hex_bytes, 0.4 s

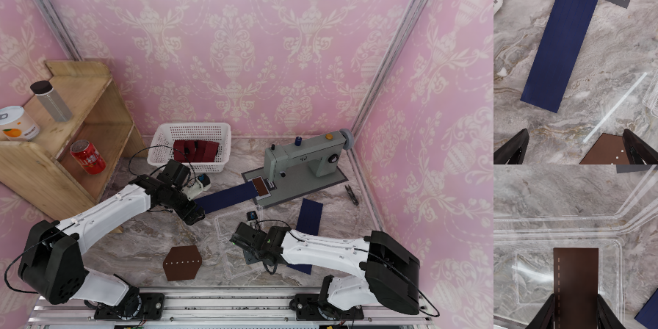R 30 789 286, -12 92 37, 96 2 27, 40. L -185 735 409, 31 91 26, 66 -1 -75, 94. Camera 867, 0 77 63, 100 0 0

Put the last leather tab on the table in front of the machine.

82398B6438028198299FD800800800800800800000
